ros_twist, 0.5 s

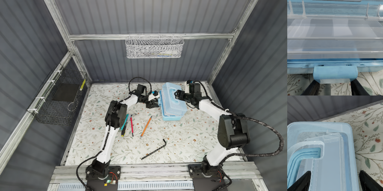R 478 -220 147, 74 24 -63, 0 -93 -36, 76. L 465 -53 58, -5 -90 -44, -100 3 5, 47. Camera -122 54 884, 63 0 -77, -2 -100 -2

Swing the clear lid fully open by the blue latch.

right_twist: {linear: {x: -0.001, y: -0.061, z: -0.005}, angular: {x: 0.71, y: -0.01, z: 0.00}}
right_gripper: {position: 0.070}
left_twist: {linear: {x: 0.000, y: -0.001, z: -0.001}, angular: {x: 0.00, y: 0.00, z: 0.00}}
left_gripper: {position: 0.041}
